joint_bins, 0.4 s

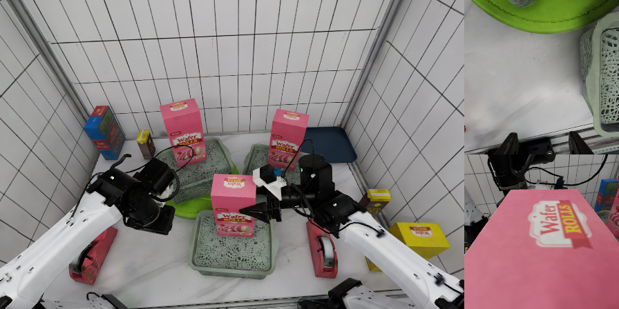R joints 24 63 47 -7 -56 -18, 224 -54 275, 13 97 -22, 99 -14 -3, 60. L joints -34 77 76 -81 -4 -19, 207 177 193, 15 -4 -99, -26 -97 0, 44. Camera -94 -15 818, 66 -2 -75, -6 -100 -2

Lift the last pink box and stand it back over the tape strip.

128 128 125 132 128 129 137 128 127 128 128 128 128 124
